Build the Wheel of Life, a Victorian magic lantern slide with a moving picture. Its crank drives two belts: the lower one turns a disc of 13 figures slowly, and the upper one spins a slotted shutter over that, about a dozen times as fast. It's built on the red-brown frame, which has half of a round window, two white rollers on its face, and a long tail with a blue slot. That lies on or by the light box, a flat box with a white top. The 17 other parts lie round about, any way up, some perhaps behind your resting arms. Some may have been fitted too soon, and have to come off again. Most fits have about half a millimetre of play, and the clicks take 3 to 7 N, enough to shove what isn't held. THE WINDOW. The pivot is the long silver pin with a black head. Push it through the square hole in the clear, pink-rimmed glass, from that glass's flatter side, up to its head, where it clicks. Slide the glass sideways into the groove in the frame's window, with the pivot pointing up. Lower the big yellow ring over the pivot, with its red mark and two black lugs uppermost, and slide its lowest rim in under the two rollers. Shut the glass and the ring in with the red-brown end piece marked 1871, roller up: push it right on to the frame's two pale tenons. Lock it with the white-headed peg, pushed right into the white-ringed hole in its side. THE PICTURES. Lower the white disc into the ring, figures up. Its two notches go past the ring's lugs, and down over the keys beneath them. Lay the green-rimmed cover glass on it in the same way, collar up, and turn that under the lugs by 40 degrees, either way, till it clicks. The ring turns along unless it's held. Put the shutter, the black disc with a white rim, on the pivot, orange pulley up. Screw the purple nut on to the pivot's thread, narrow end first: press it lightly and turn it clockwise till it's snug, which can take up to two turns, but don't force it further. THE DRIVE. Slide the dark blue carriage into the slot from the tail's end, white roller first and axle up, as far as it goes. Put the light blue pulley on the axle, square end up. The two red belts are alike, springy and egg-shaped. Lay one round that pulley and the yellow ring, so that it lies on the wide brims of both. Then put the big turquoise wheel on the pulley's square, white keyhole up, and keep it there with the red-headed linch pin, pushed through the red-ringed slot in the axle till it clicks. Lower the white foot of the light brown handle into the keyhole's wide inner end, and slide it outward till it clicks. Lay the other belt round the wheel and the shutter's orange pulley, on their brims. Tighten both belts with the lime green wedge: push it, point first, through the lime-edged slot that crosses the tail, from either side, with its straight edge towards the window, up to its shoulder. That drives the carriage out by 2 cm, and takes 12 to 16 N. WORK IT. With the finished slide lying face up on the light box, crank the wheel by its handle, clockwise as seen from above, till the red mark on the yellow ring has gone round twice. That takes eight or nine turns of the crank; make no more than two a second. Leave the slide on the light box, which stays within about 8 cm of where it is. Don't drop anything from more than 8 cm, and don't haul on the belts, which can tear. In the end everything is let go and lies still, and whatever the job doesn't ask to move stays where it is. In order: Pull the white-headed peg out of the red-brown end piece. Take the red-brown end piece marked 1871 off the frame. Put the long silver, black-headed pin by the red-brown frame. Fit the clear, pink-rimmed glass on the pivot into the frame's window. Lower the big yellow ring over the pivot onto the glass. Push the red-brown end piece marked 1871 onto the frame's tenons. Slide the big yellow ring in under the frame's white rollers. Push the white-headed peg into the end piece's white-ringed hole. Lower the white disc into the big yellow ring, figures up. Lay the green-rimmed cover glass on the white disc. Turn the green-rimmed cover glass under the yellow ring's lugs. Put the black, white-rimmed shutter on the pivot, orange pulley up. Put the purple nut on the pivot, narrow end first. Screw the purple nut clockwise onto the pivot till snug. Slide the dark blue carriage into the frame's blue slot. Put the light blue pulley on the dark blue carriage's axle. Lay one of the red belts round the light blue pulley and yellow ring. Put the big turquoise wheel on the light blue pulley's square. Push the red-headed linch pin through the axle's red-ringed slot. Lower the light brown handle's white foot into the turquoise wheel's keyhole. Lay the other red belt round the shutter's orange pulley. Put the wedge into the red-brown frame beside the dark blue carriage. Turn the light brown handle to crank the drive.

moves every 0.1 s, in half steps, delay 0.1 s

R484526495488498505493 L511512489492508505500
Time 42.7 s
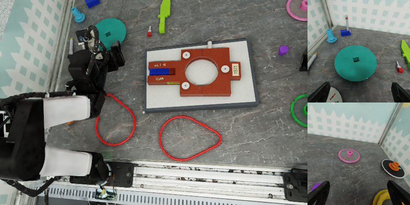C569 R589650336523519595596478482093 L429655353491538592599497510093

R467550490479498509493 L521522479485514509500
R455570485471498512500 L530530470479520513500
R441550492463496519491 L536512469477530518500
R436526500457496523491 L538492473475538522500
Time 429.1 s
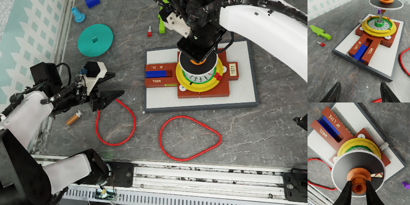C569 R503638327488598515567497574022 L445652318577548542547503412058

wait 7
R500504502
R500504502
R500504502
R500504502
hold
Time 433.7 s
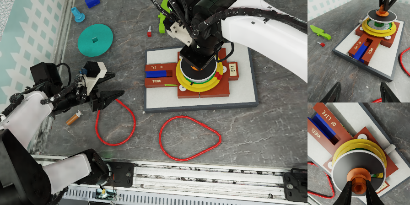C569 R503647328485598515567499574022 L445652318577548542547503412058

R500544502496498494490
R500544502496500494490
R500544502496500494490
R500540502496500494490
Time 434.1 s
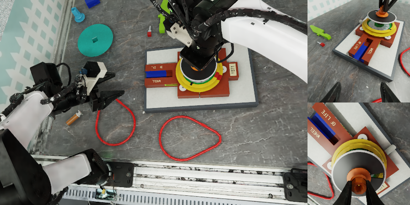C569 R503652328487598513567499575022 L445652318577548542547503412058

R500508502
R500500500
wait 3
R502500502500500500514
R502500502500500500512
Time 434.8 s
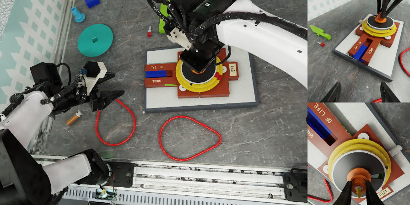C569 R503653328487598513567499575022 L445652318577548542547503412058

R502500502500500500511
R502494498
R500486498
R500486498
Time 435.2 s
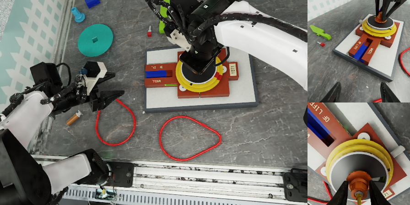C569 R503655328488599512566499575033 L445652318577548542547503412058

R502468498
R504452498
R502434498
R498422500
R500440498
R506464494
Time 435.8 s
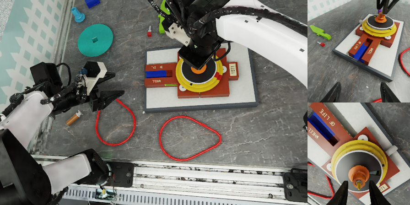C569 R502646329486598514566499575033 L445652318577548542547503412058

R507484491
R506488494
R502486498
R502486500
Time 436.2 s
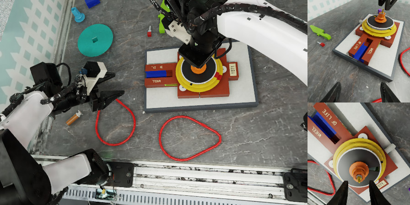C569 R503646328488599512566499575033 L445652318577548542547503412058

R500486500
R498488502
R498490502
R498492502
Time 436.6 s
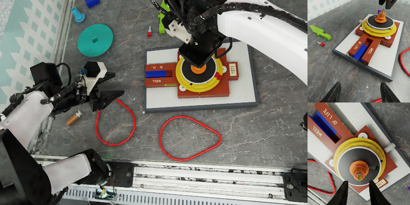C569 R503645328488599512566499575033 L445652318577548542547503412058

R500496500
hold
hold
R520490507502486498500
R539482511506470494500
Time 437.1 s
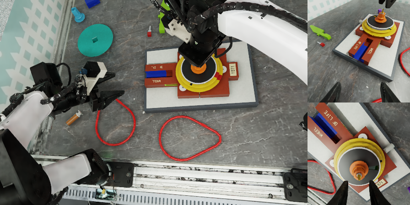C569 R503645328488598512565499576033 L445652318577548542547503412058

R564490522505462492500
R580500529507460491500
R586514526507460489500
R586528522503464490500
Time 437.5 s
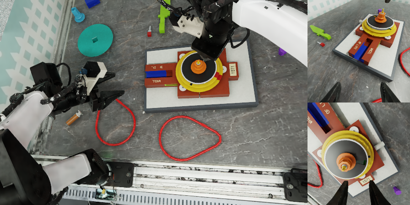C569 R515645332490599512552495585033 L445652318577548542547503412058

R580532521503466490500
R580532521501470490500
R557520514502476494500
R559520516502478494506
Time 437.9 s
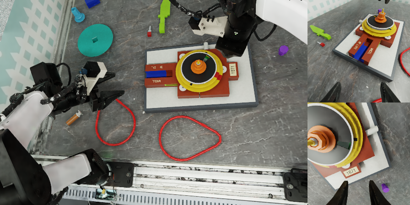C569 R527650335493599509540494591033 L445652318577548542547503412058

R565522514502478494506
R581528515497478492500
R563522512499482492500
R563522512498482494500
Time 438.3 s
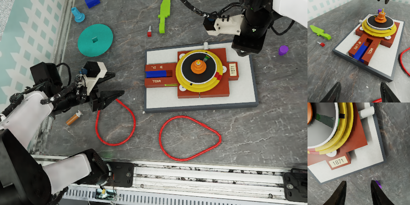C569 R538652338495600508532494594039 L445652318577548542547503412058

R567528509497478492500
R579534511493478492500
R565530508496484494500
R565532508494482494500
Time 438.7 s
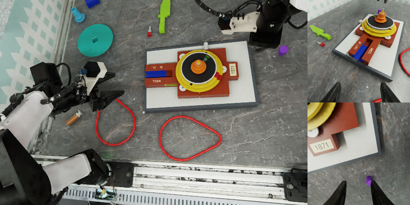C569 R549655341497600508525493597039 L445652318577548542547503412058

R565540506491480493500
R569542505489480493500
R562546504489484493500
R554550500487484493500
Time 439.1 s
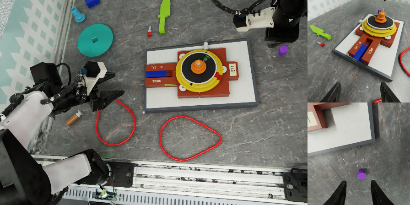C569 R558655344497600509517491598039 L445652318577548542547503412058

R542552495486484495500
R538550493486486495500
R536548494486488495500
R530544494488490497500
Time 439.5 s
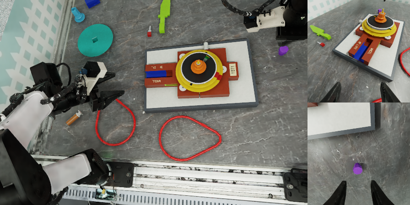C569 R563658345498600507511493599039 L445652318577548542547503412058

R526540492488492497500
R524538494488494497500
R524538492488494497500
R524538494488496497500
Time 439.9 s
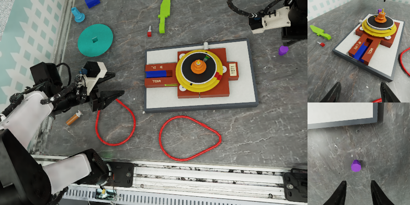C569 R566660345499600506507494600039 L445652318577548542547503412058

R520534495490496497500
R514530493490498497500
R510528493490498497500
R508528493490500499500
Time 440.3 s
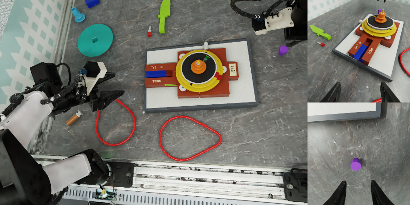C569 R568660345499600505505495600039 L445652318577548542547503412058

R508528493492500499500
R507526491492502499500
R505522492492502499500
R506516494494502498500
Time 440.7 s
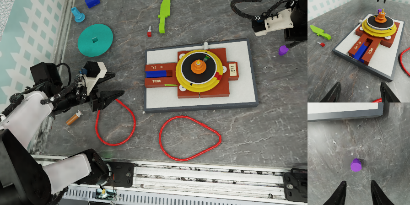C569 R568663345499600503505497600039 L445652318577548542547503412058

R504510494
R502504494
R502502496
R500502496
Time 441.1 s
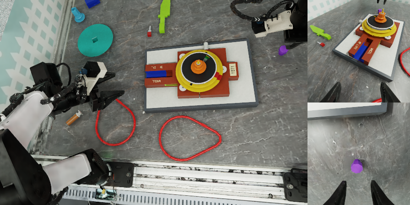C569 R569664345500600502505498600039 L445652318577548542547503412058

R500502494
R500502494
R500502496
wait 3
R496516502502488500500
R494534504502478500500
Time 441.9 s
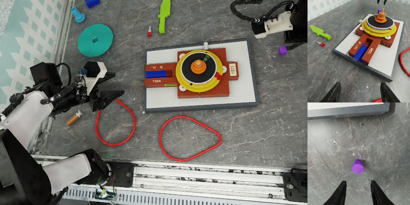C569 R569664344500600501505499600039 L445652318577548542547503412058

R494530504504478500500
R493532509504480500500
R493534511504482500500
R495536508502484500500
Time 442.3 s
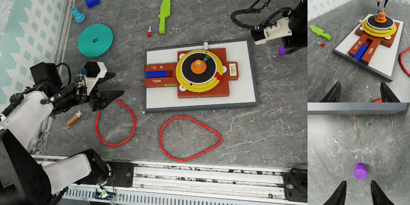C569 R569669344500600501497499600039 L445652318577548542547503412058

R496532506502488500500
R497528508502490500500
R495522508502492500500
R495524508502494500500
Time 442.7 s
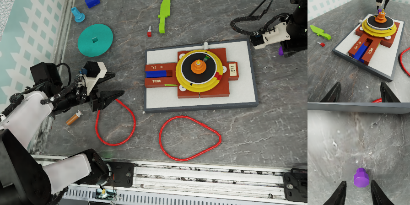C569 R569673344500600501494499600039 L445652318577548542547503412058

R494526506
R496526504
R494522506
R494516506
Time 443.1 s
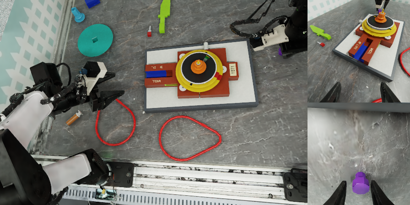C569 R569676343500600500494500600039 L445652318577548542547503412058

R494510506
R496508504
R496508502
R496508502
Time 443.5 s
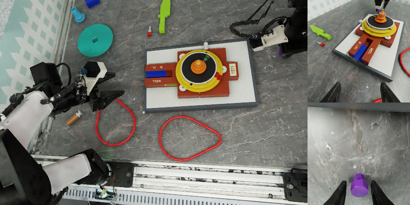C569 R569676344500600501493499600039 L445652318577548542547503412058

R496506500
R496502500
hold
hold
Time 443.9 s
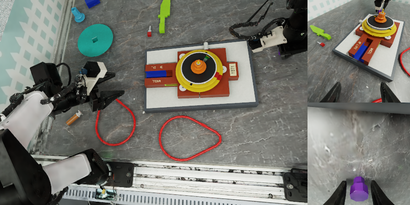C569 R569677344500600501492499600039 L445652318577548542547503412058

hold
hold
R500498500500500500461
R500498500500500500461
R500498500500500500477
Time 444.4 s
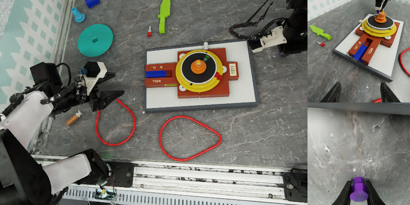C569 R569677344500600501492499600023 L445652318577548542547503412058

R500498500500500500477
R500498500500500500477
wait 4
R497472490496496500490
R495444480494494500490
R466428478498478500490
R437418484506466502490
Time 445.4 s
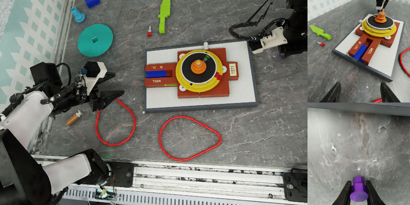C569 R568675342500600497489503599023 L445652318577548542547503412058

R417416484512458503490
R413420484512456503490
R437434490510468503490
R443440490510470503490
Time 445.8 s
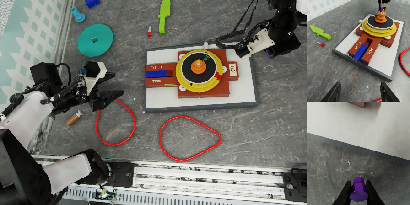C569 R554667338500600499466501594023 L445652318577548542547503412058

R439440486510468503490
R447440488510472503490
R437434488512468505490
R433432489512466505490
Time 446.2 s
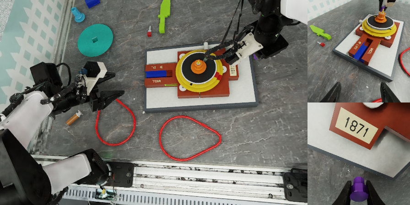C569 R545664336500600500452500588023 L445652318577548542547503412058

R443438490510472505490
R437436488510470505490
R435436486510470505490
R443440490510474505490
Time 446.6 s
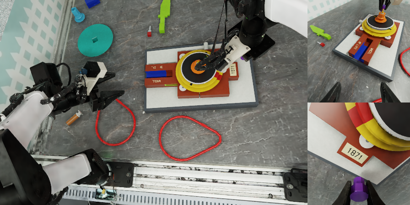C569 R534659333499600503438497578023 L445652318577548542547503412058

R437440486510470505490
R435442484508470505490
R441446486508472503490
R435450484508470503490
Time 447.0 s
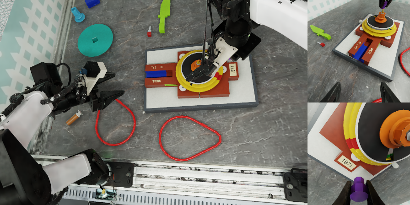C569 R523651331495600507426492567023 L445652318577548542547503412058

R435460482506470502490
R441468486504474502490
R445474488502476502490
R455478491502480500490
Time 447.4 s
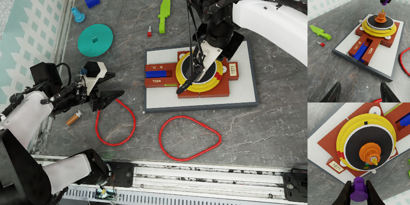C569 R512646329492599509417488554023 L445652318577548542547503412058

R461480493502482500490
R467480492502484502490
R474484494502488500490
R480486497502490500490
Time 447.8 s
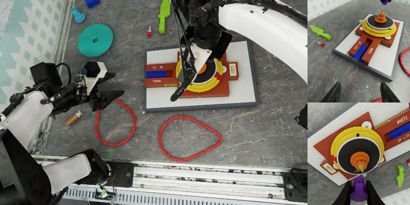C569 R507643327491599510412488546023 L445652318577548542547503412058

R486496499496494496490
R496506500491498493490
R500508500491500493490
R504512498489500491490
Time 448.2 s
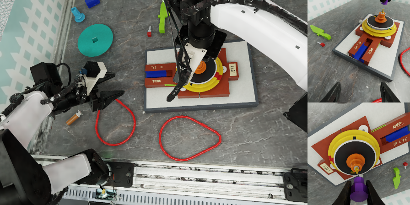C569 R504644327493600507411491545023 L445652318577548542547503412058

R504510500489500491490
R500506502492500495490
R504504498494500494490
R506500496
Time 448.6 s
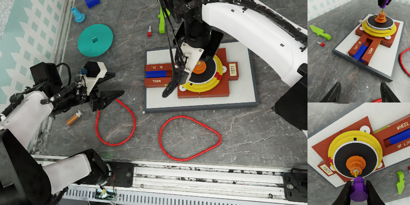C569 R504646327497600503411496545023 L445652318577548542547503412058

R504494498
R502494500
hold
hold
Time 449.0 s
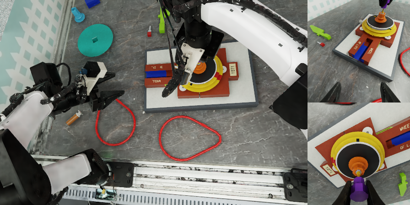C569 R505645327498600502411497545023 L445652318577548542547503412058

hold
hold
hold
hold
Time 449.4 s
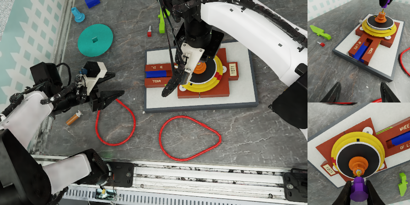C569 R505645327498600502411498545023 L445652318577548542547503412058

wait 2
R500502500
R500504498
R498506498498500500490
R498508498
R498510500
R498510500
R498512500
R498512500
R498514498
R498516498
R498516498
R498512500498500500490
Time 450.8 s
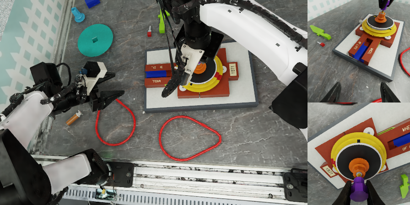C569 R505647327499600501410499545023 L445652318577548542547503412058

R498512498
R498512498
R498512498
R498510498
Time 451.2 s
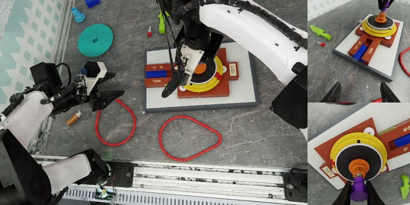C569 R505648327499600501410499545023 L445652318577548542547503412058

R498508498
R498508498
R498508500
R498506498
R500500500
hold
R500498500
R498496498
R500494498
R498494498
R500494498500546500507
R498494498498590500500
R500498500498628502500
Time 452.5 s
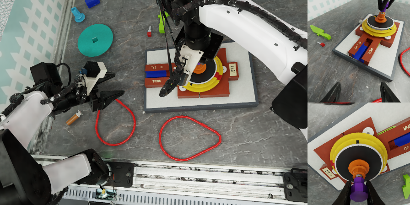C569 R505648327499600501417499556024 L445652318577548542547503412058

R500502500496650502500
R500504500496660502500
R500502500496666502500
R500502500496668500500
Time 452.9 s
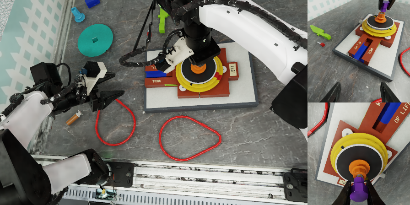C569 R504648327499600501474499596024 L445652318577548542547503412058

R500500500496670500500
R500498500496670500500
R502498502496670500500
R502502502496670500500
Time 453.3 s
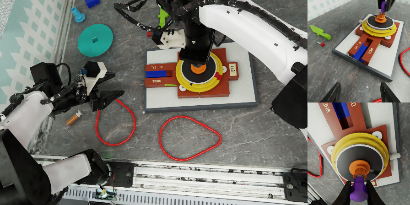C569 R504648327499600500550500587024 L445652318577548542547503412058

R500504500496670500500
R500508500496670500500
R500508500496670500500
R502506500496672500500
